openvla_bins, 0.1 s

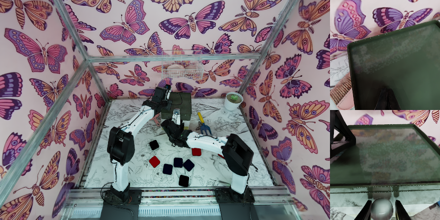R 70 58 875, 12 -49 86, 99 8 -9, 33. L 19 -55 915, 35 -16 92, 90 32 -29, 0. Camera 898, -2 -63 -78

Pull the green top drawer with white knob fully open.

128 128 128 128 128 128 0 128 128 128 127 128 128 0
